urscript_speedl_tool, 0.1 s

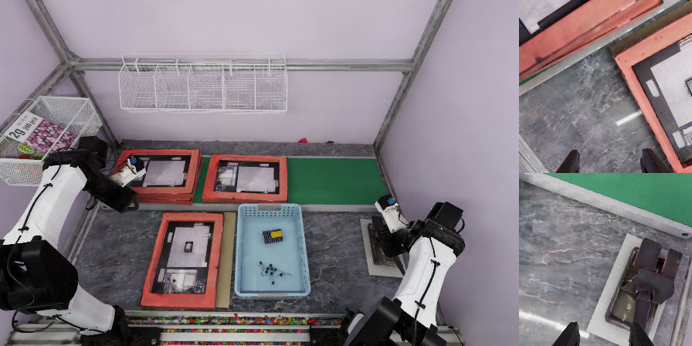R 357 709 350, -10 83 55, 95 -9 31, 35. L -382 688 439, 13 97 21, 87 -1 -50, 47. Camera 873, 1 78 63, 100 -1 0

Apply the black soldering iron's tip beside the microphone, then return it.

speedl(in_tool([-0.211, 0.055, -0.113, -0.55, 0.03, 0.62]), a=5) # right
rq_move(157) # right
speedl(in_tool([0.000, 0.000, 0.000, 0.00, 0.00, 0.00]), a=5) # left
rq_move(124) # left
